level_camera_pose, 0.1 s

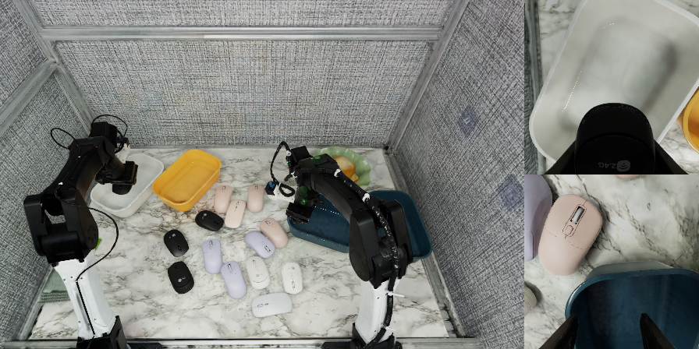R 114 780 497, -8 99 11, 40 -7 91, 55. L -451 765 613, -12 94 33, 99 11 3, 60. Camera 880, 0 77 64, 100 0 0
R529695374492599511540493591055 L387691403488594533599511503060

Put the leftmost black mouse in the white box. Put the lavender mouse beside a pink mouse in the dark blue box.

R516694368501599515553487584081 L386688412491592539597517482044
